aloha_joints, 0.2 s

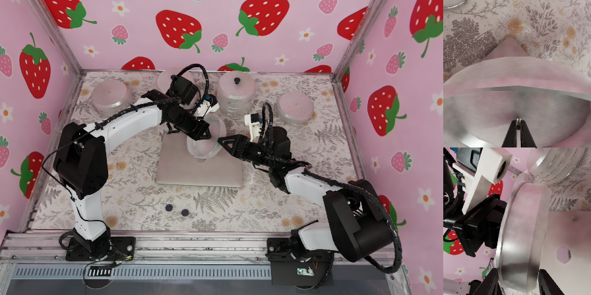R joints 24 77 27 32 -37 53, 294 -68 164, 46 85 -24, 28 -40 -87, 42. L joints -35 112 91 -45 25 3, 340 -12 130, 7 -57 -82, -70 -62 37, 6. Camera -144 -49 891, 50 -1 -87, 0 -100 2
[-0.608, 1.951, 1.594, -0.792, 0.438, 0.056, 0.06, 0.423, 1.343, 0.477, 0.556, -0.644, 0.932, 0.45]

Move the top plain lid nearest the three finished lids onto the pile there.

[-0.610, 1.960, 1.600, -0.790, 0.438, 0.059, 0.04, 0.423, 1.343, 0.477, 0.556, -0.644, 0.932, 0.30]
